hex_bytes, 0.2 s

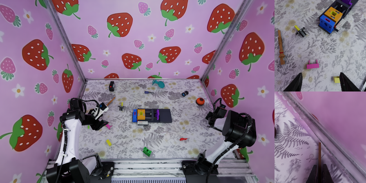R 588 863 466, 48 66 58, 78 -1 -63, 11. L -207 700 360, 53 74 41, 62 -1 -79, 64. Camera 883, 0 77 64, 100 0 0

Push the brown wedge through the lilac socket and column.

7FF80A8048007FF819FFF8008008008008008004DC
